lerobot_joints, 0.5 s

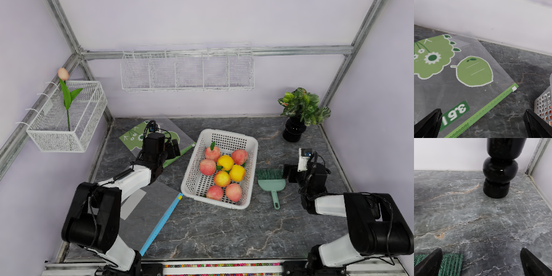R joints -2 87 21 42 1 -1, 382 -324 92, 91 -7 -40, -6 -100 4, 91. L joints -14 92 51 9 -12 -18, 450 226 144, 85 -2 -53, 9 -98 17, 91. Camera -125 53 875, 64 -1 -77, -2 -100 -1
{"right_j1.pos": -2.1, "right_j2.pos": 86.9, "right_j3.pos": 21.3, "right_j4.pos": 42.3, "right_j5.pos": 1.3, "right_j6.pos": -1.5, "right_grip.pos": 100, "left_j1.pos": -14.1, "left_j2.pos": 92.1, "left_j3.pos": 51.2, "left_j4.pos": 8.6, "left_j5.pos": -11.6, "left_j6.pos": -17.7, "left_grip.pos": 100}

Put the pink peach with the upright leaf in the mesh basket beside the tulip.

{"right_j1.pos": -2.1, "right_j2.pos": 86.9, "right_j3.pos": 21.3, "right_j4.pos": 42.3, "right_j5.pos": 1.3, "right_j6.pos": -1.5, "right_grip.pos": 100, "left_j1.pos": -30.0, "left_j2.pos": 113.6, "left_j3.pos": 97.0, "left_j4.pos": -42.9, "left_j5.pos": -12.5, "left_j6.pos": -42.7, "left_grip.pos": 100}
